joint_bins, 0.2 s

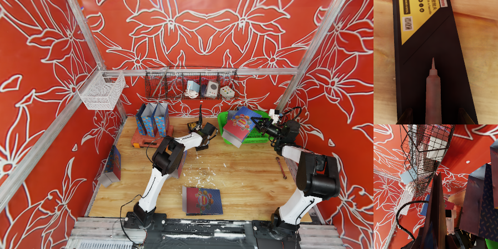R joints -9 102 57 48 -60 72, 466 -234 258, 64 77 3, 29 -20 -94, 24. L joints -36 131 97 -25 -27 -38, 487 51 39, 63 10 -77, 17 -98 2, 44. Camera -151 72 881, 67 6 -74, 7 -100 -2

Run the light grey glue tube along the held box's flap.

128 128 128 128 128 128 54 127 129 130 126 127 126 94
